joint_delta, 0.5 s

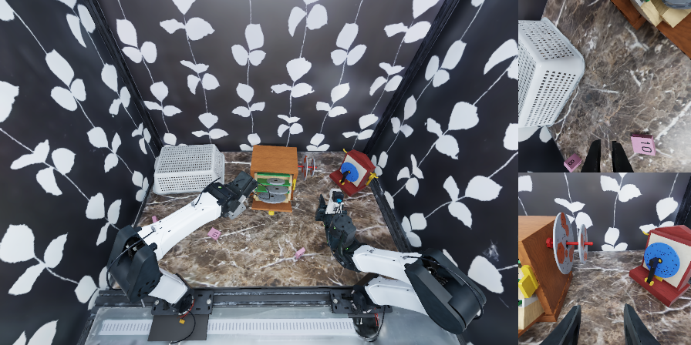R joints 31 70 12 52 35 3, 322 -219 173, 99 -7 -10, -7 -100 0, 42. L joints -40 85 70 -53 -30 15, 305 160 173, 56 17 -81, -59 -62 -53, 12. Camera -122 56 856, 64 -1 -77, -1 -100 1

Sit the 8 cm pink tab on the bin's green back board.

R500500500500500500501 L830466473427671416499
